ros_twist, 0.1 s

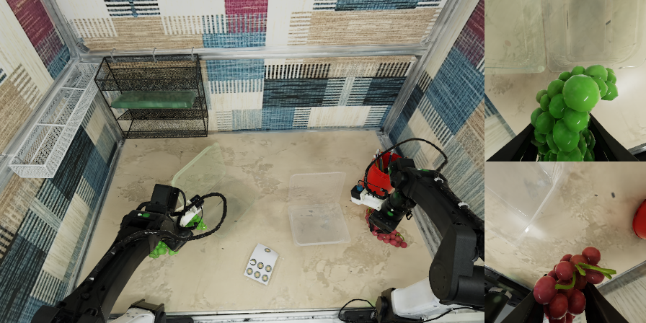R 251 -347 98, 3 4 -100, 69 -72 -1, 45. L 250 254 114, 38 -5 -92, -67 -70 -24, 59. Camera -113 65 878, 63 -1 -78, -3 -100 -2

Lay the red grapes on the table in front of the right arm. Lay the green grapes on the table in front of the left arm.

right_twist: {linear: {x: -0.014, y: -0.118, z: -0.137}, angular: {x: -0.01, y: -0.01, z: -0.20}}
right_gripper: {position: 0.040}
left_twist: {linear: {x: 0.015, y: 0.255, z: -0.055}, angular: {x: 0.07, y: 0.35, z: 0.01}}
left_gripper: {position: 0.054}
